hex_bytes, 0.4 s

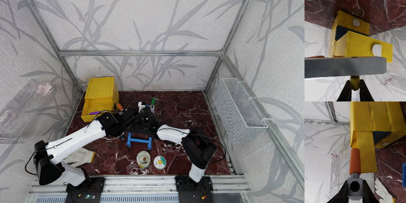R -159 667 462, -84 14 53, 16 99 -2, 22. L -238 644 410, -46 53 71, -79 11 -60, 14. Camera 903, 1 77 64, 100 -1 0

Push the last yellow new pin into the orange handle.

800800800800800800D497F78007FE800800800EC7
